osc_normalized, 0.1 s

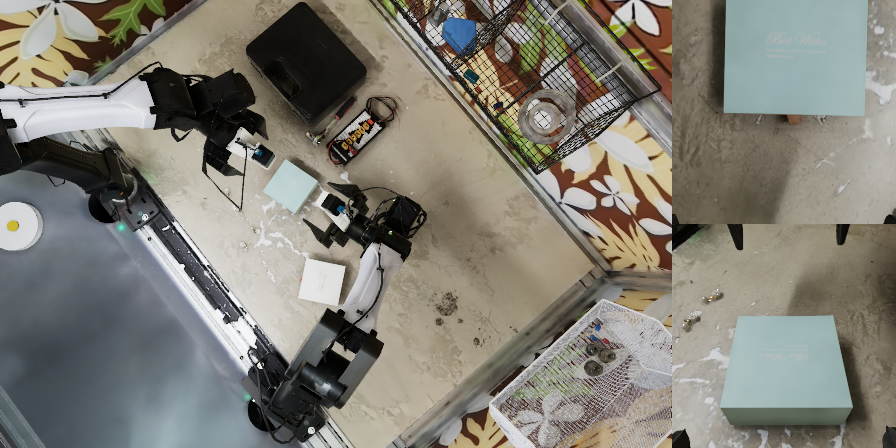R 327 -25 76, -27 89 -38, 96 28 -2, 94. L 280 154 93, 15 -38 -91, -95 -30 -3, 94. Camera 278 -135 924, 6 7 -100, 77 -63 0

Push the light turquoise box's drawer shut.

[0.000, 0.000, 0.000, 0.000, 0.000, 0.000, -0.99, -0.004, 0.000, -0.002, 0.001, 0.006, 0.003, -1.00]
